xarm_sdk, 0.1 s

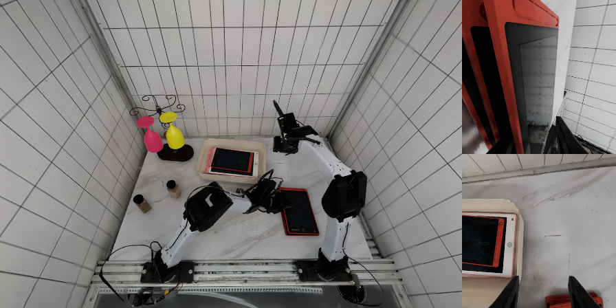R 481 -187 200, 51 -1 -86, -9 -99 -4, 50. L 257 -208 43, 1 -88 -47, 1 -47 88, 34. Camera -119 51 892, 63 0 -77, -1 -100 -1
right.set_servo_cartesian([481.2, -186.9, 199.6, -177.4, -30.6, -6.7])
right.set_gripper_position(462)
left.set_servo_cartesian([256.9, -208.4, 43.0, 118.3, 0.1, 0.6])
left.set_gripper_position(314)

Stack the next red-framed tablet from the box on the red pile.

right.set_servo_cartesian([481.3, -186.9, 199.7, -177.4, -30.6, -6.7])
right.set_gripper_position(458)
left.set_servo_cartesian([257.9, -179.8, 24.9, 119.8, 0.6, 0.0])
